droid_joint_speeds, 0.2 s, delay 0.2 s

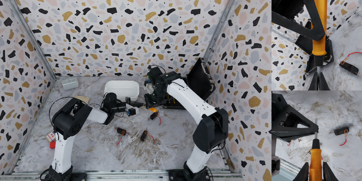R joints 26 99 95 -73 -10 9, 310 -116 201, 11 25 -96, 32 -92 -21, 24. L joints -34 121 58 59 48 56, 357 -79 152, 17 -99 -4, -61 -7 -79, 5. Camera -145 -12 855, 66 -4 -75, -3 -100 3

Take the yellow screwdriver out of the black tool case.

[0.03, -0.11, -0.13, 0.26, 0.10, -0.05, 0.52, 0.01, 0.01, 0.01, 0.00, 0.01, 0.00, 1.00]
